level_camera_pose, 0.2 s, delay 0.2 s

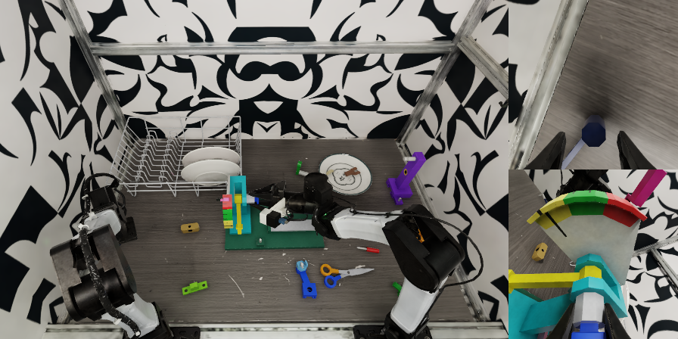R 6 694 452, -98 12 18, -2 -87 49, 26. L -415 850 406, -29 93 24, 90 17 41, 48. Camera 887, 1 78 63, 100 -1 0
R502674363402512518498413549026 L396713352471593524590517541048

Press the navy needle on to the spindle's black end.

R502674363402512518498413549011 L396717353471593523589517541049
